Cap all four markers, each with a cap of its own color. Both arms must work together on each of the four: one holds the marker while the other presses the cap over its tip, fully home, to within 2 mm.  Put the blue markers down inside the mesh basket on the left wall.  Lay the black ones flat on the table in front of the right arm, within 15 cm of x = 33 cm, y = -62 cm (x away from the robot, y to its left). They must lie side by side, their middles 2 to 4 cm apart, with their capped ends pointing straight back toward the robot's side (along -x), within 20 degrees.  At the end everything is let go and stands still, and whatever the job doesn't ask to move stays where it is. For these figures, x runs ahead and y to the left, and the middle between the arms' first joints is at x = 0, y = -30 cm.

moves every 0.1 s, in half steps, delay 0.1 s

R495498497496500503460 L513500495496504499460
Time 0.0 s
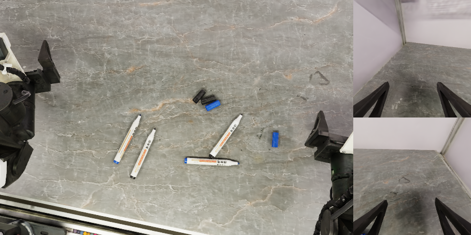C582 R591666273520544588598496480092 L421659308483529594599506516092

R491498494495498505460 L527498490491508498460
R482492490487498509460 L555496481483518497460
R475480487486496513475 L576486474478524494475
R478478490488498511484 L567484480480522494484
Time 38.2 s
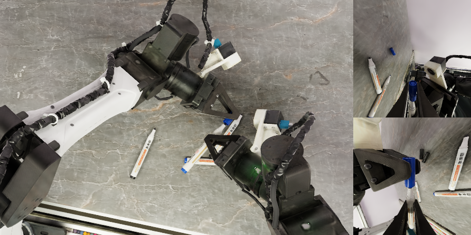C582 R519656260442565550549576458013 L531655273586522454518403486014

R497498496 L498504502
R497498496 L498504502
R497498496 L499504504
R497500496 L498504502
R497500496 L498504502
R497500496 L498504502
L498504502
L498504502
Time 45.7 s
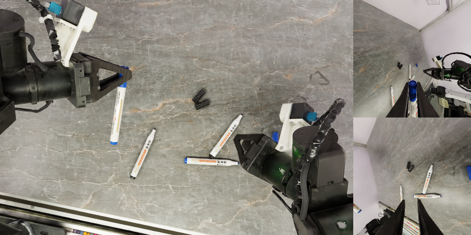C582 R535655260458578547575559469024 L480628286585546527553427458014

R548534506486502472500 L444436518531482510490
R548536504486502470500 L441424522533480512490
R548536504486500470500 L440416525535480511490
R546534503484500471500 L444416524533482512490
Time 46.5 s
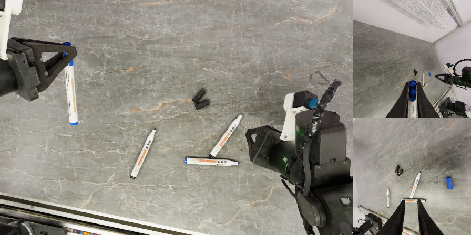C582 R542659264470586542587543475024 L459618293567550555574444461014

R549534498482498471500 L437408523534478517490
R547532499482500473500 L443412520532480516490
R549534498480498473500 L439408521532478516490
R550536496480498471500 L435408522532478518490
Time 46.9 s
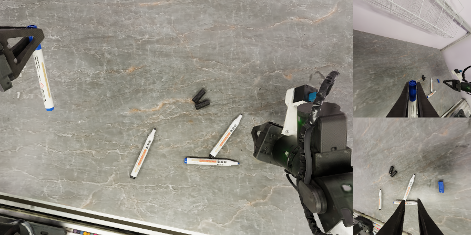C582 R546660265476589538591534478024 L448611296555551566583455467014

R548534494480498473500 L441410520530480518490
R547536492480498471500 L439408521531478520490
R549536492478496472500 L437408521531476520490
R547534492478498474500 L439414521528478519490
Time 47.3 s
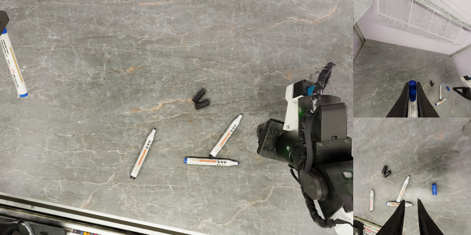C582 R549662266481592535595526483024 L438604300541550576590465474014

R549534492478498474500 L435412522529476521490
R549534490476496474500 L433410524527476521490
R547532488476496474500 L440416525525478521490
R546536486477498476500 L434416528525476521490
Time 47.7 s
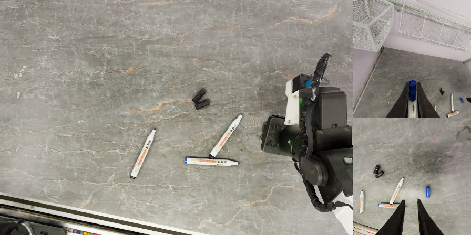C582 R552664268487594530598518488024 L427597302526547584596477484014

R545540483475498477500 L432420526523474522490
R543540481475500479500 L437420523523476522490
R539538482476502481500 L443420522522478520490
R533534481478504482500 L451424518520480518490
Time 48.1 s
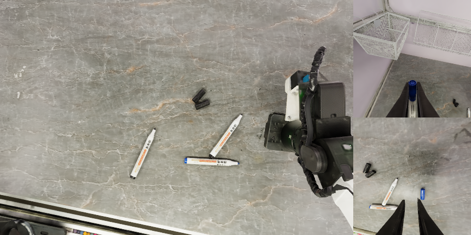C582 R555667269491596525599511492024 L416590306508545589599488497014

R531530481478504484500 L457428517520482516490
R530528479479506486500 L464432515517486515490
R529528480481506488500 L472438512517488513490
R528526478481508488500 L480440510518492509490
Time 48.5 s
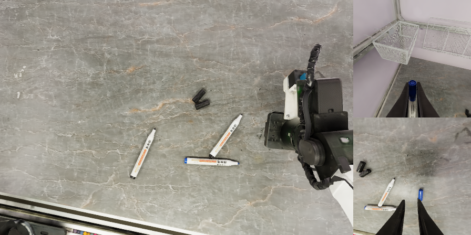C582 R556668269493597523599509494024 L409586309497543590600496505014

R528526478481508488500 L483444508518494507490
R526528478481510488500 L485444507518494507490
R526528478481510488500 L486440509518494507490
R526528478482510490500 L487440509518494509490
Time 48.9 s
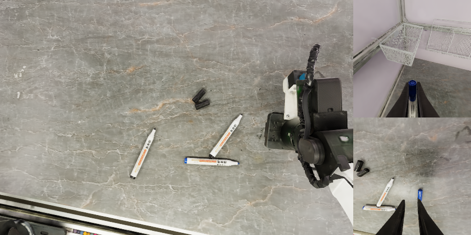C582 R556669269493597522600508495024 L407586309493543590600498508014

R526526478482510490500 L486438509518494509490
R524526479482510490500 L491444508518496507490
R524524479482508490500 L495446507517498505490
R524524479482508490500 L499450504517500503490
